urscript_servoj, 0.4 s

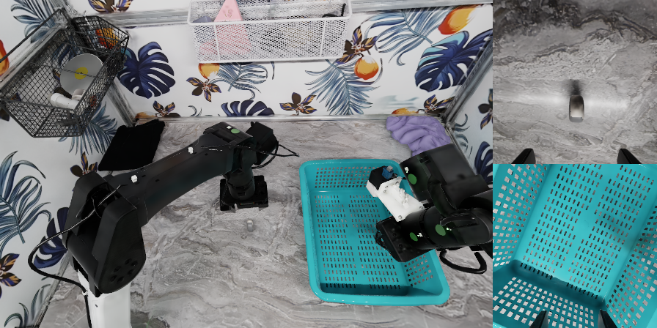R joints 22 67 64 -68 -1 -4, 227 -210 189, 30 15 -94, 43 -90 0, 36. L joints -35 117 99 -70 0 -42, 329 76 101, 3 -1 -100, 12 -99 2, 58. Camera 0 -4 692, 61 12 -78, 8 -99 -9
servoj([0.3757, 1.1678, 1.1201, -1.1787, -0.0202, -0.0736]) # right
rq_move(155) # right
servoj([-0.6185, 2.0413, 1.7268, -1.2169, -0.0045, -0.7287]) # left
rq_move(95) # left

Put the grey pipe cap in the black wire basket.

servoj([-0.6379, 2.1015, 1.6119, -1.0918, 0.0090, -0.7571]) # left
